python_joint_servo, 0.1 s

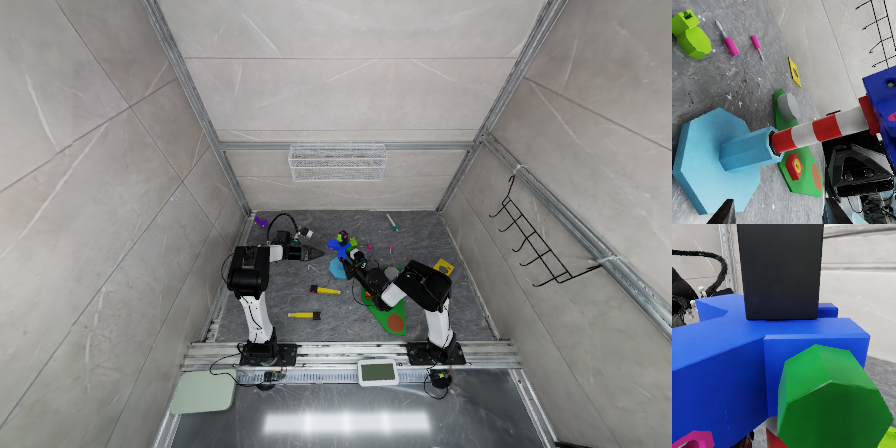R joints 46 118 35 85 9 1, 347 21 141, 79 61 4, 61 -79 -1, 33. L joints -2 114 61 -9 76 1, 374 129 113, 9 -98 -20, -46 -22 86, 48. Camera -122 65 910, 65 -1 -76, -1 -100 0
right.servo_j([0.809, 2.053, 0.612, 1.478, 0.154, 0.010])
right.gripper.move(0.033)
left.servo_j([-0.030, 1.991, 1.058, -0.164, 1.332, 0.013])
left.gripper.move(0.048)

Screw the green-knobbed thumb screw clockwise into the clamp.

right.servo_j([0.802, 2.066, 0.641, 1.420, 0.147, 0.004])
left.servo_j([-0.030, 1.991, 1.058, -0.164, 1.331, 0.013])
